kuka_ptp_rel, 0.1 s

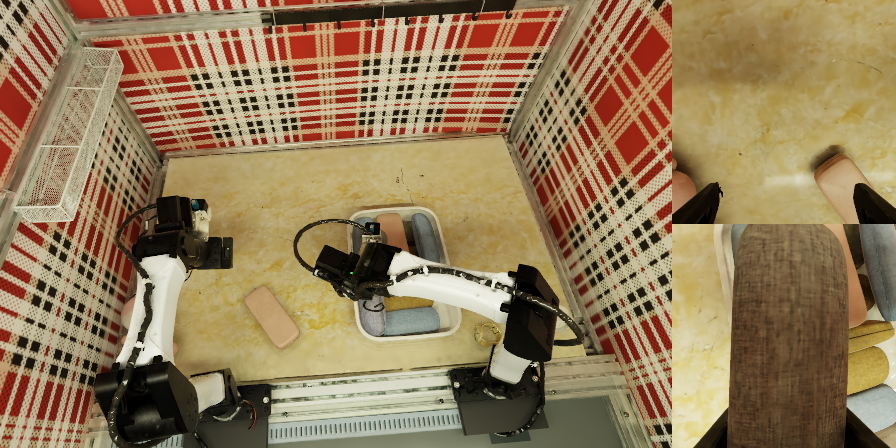R joints 62 100 83 -67 28 70, 228 -38 154, 46 -13 -88, -19 -98 5, 61. L joints 6 74 64 -56 3 7, 299 324 176, 40 -3 -92, -5 -100 1, 89. Camera -115 46 977, 51 -2 -86, -7 -100 -2

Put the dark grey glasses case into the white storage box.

R: PTP_REL {A1 -0.04, A2 -3.46, A3 -3.34, A4 0.38, A5 -0.12, A6 -0.69}
R: GRIP(19.8)
L: GRIP(88.5)
